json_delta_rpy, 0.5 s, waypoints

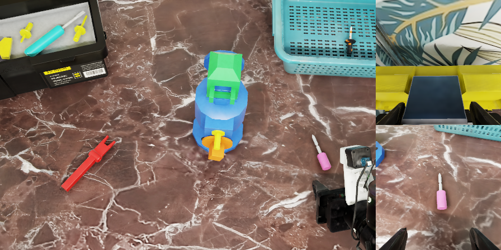R 246 -261 55, 75 14 -65, 18 -98 0, 75. L 607 367 307, 83 21 -52, 24 -97 -1, 79. Camera 7 -2 857, 41 1 -91, 0 -100 -1

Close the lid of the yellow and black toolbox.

{"left": {"position": {"x": 0.2, "y": 3.9, "z": 8.5}, "rotation": {"roll": -0.2, "pitch": -1.1, "yaw": 0.4}, "grip": 0.85}}
